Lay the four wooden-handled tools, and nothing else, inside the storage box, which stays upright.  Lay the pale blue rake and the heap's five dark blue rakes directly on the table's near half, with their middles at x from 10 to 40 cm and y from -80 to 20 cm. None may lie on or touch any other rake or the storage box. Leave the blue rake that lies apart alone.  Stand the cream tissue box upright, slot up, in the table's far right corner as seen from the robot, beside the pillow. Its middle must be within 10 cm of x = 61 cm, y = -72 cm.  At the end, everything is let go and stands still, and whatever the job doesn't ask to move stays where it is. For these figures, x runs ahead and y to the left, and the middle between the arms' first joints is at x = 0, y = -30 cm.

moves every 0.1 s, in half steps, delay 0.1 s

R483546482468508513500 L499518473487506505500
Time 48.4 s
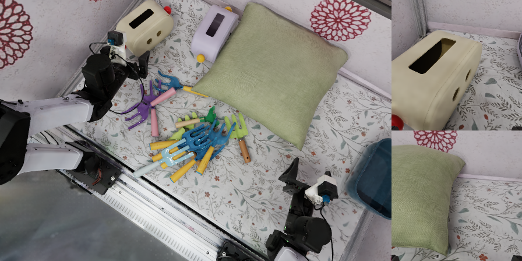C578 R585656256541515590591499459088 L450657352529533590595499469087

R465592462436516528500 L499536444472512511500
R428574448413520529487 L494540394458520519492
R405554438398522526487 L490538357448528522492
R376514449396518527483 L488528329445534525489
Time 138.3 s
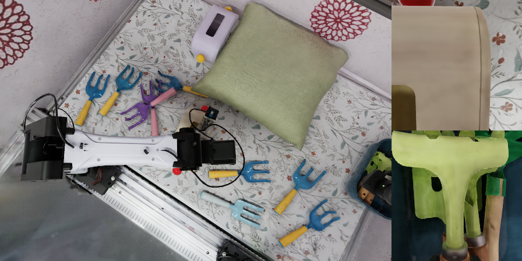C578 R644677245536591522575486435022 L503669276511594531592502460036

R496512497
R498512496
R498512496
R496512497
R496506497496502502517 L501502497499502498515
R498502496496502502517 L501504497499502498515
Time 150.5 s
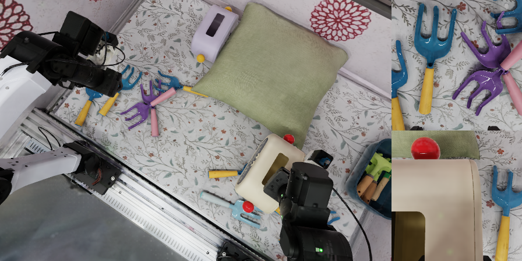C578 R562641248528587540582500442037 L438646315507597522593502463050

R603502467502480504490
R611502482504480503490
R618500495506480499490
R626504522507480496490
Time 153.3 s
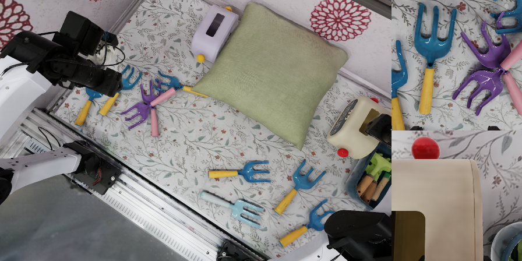C578 R644664287532588536579497439037 L438646315507597522593502463050

R488528520504494507490
R490528519503494505490
R491524516503494505490
R492516511503496505490
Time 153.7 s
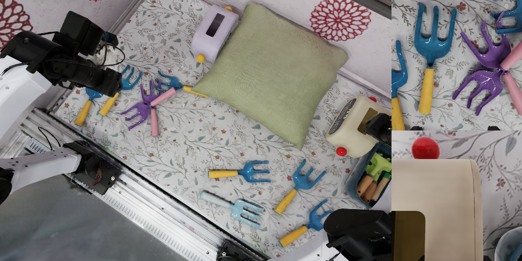C578 R643666289531588537580498440037 L438646315507597522593502463050

R493512504
R493510499
R495508498
R495508496
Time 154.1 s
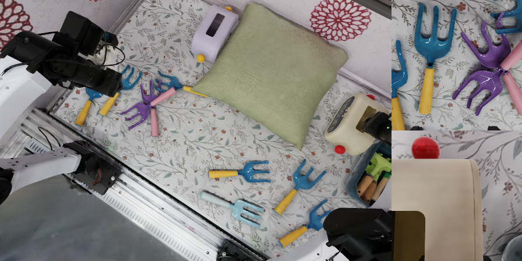C578 R643667290529587539581499441037 L438646315507597522593502463050

R495508496
R495508496
R495506496
R495506496
R495508496
R495508496
R495506496
R495506496
R495506496
R495504496496500502516
R495502496496500502515
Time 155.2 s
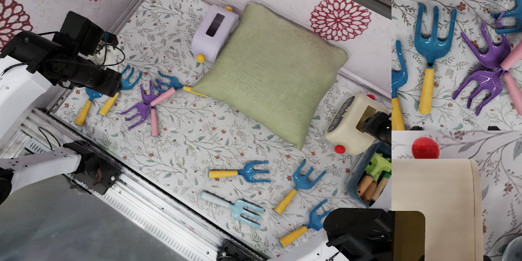C578 R643667290530587539581499441037 L438646315507597522593502463050

R495502496496500502514
R504498498
R502484492
R501472486499502498500
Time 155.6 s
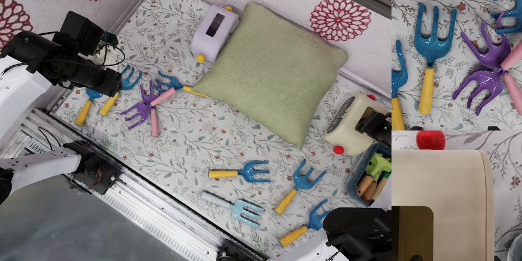C578 R641668289527589538581501442051 L438646315507597522593502463050

R492446473
R485410465501500497500
R481382458503500494500
R480358456507502492500
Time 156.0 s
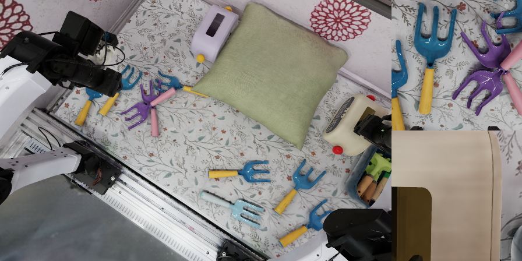C578 R638669286523591534581502441051 L438646315507597522593502463050

R487362464509500488500
R495380475510500485500
R502416483508500489500
R506446485506502490500
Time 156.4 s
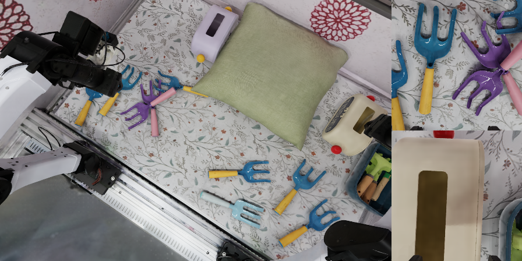C578 R634654283525590537581502442051 L438646315507597522593502463050

R509456488504502491500
R510454490506502490500
R515444494508502489500
R515444494509502488500
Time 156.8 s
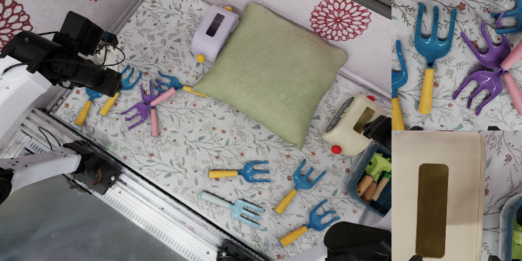C578 R633655282523591535581502442051 L438646315507597522593502463050

R513446495508500489500
R512452498508500489500
R510470501505500493500
R506490503
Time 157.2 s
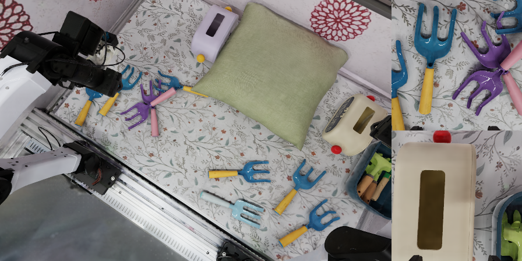C578 R635649281527589538581501442051 L438646315507597522593502463050

R505502504
R504508503
R504508503
R504508503
R502508504
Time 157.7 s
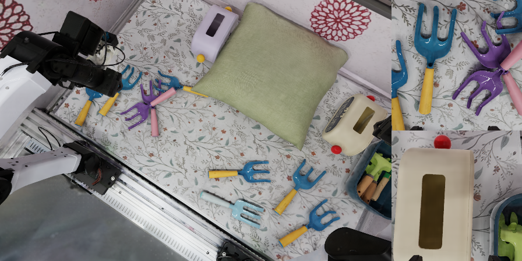C578 R635647281528588539581500442051 L438646315507597522593502463050

R501512502
R501512502
R501512502
R500512500
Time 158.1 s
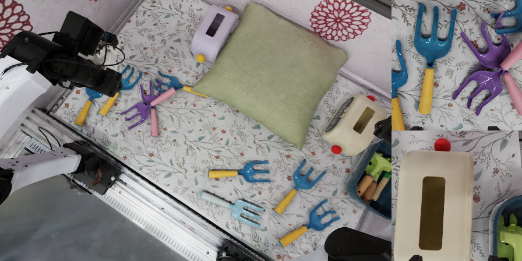C578 R635646281528587540581500442051 L438646315507597522593502463050

R500512500
R500512500
R500512500
R500510500
R500508500
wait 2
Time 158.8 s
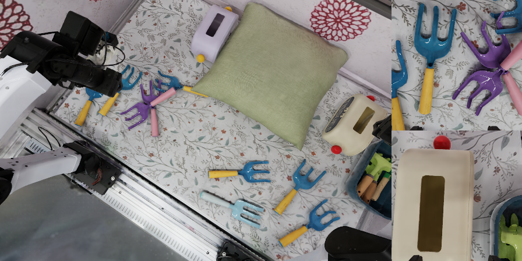C578 R635648281528588539581500442051 L438646315507597522593502463050

hold
hold
hold
hold
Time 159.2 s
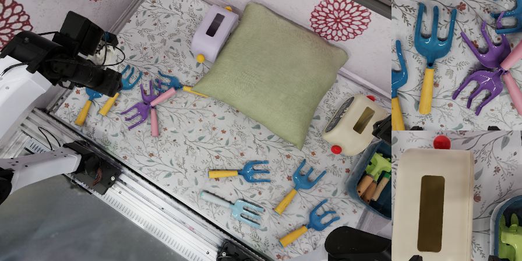C578 R635648281527588539581500442051 L438646315507597522593502463050

done
